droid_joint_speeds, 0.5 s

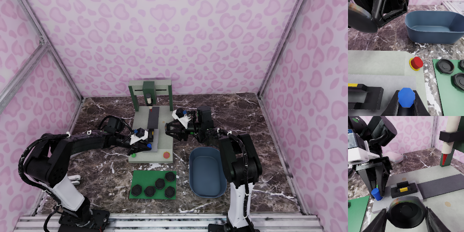R joints 19 114 67 17 -64 -21, 390 -8 147, 6 97 -22, 99 -9 -13, 51. L joints -13 98 49 -8 54 52, 313 86 94, 11 -87 -48, -99 -12 0, 19. Camera -123 -116 898, 62 10 -78, 12 -99 -3

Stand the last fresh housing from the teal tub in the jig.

[0.15, 0.44, 0.11, 1.21, -0.01, 0.79, 0.60, 0.00, 0.00, 0.00, 0.00, 0.00, 0.00, 0.86]
